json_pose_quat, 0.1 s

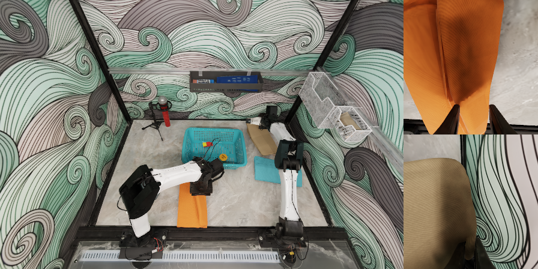R 688 -346 74, 78 0 -63, 63 0 78, 9. L 181 53 67, -1 1 -100, 2 -100 -1, 40. Camera -132 52 881, 65 0 -76, 0 -100 1
{"right": {"position": [0.688, -0.346, 0.074], "rotation": [0.304, 0.638, 0.639, 0.304], "gripper": 0.009}, "left": {"position": [0.181, 0.053, 0.067], "rotation": [0.006, -1.000, -0.011, 0.003], "gripper": 0.040}}

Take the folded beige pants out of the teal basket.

{"right": {"rotation": [0.305, 0.638, 0.639, 0.303], "gripper": 0.040}, "left": {"position": [0.183, 0.062, 0.078], "rotation": [0.008, -0.999, -0.034, 0.000], "gripper": 0.046}}
